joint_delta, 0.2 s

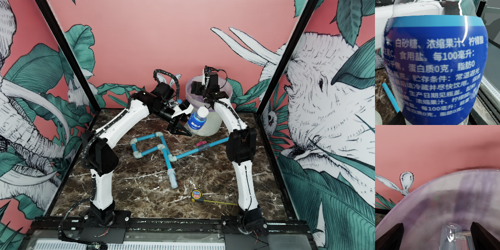R joints 19 133 132 -21 -1 14, 634 -91 289, 87 30 -38, 22 -95 -23, 84. L joints -32 112 117 -66 66 58, 282 -53 333, -32 -88 -35, -94 34 2, 59. Camera -175 -42 882, 65 1 -76, 4 -100 2

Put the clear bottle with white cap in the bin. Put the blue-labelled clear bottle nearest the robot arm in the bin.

R500490483535498506501 L501501503494498503478
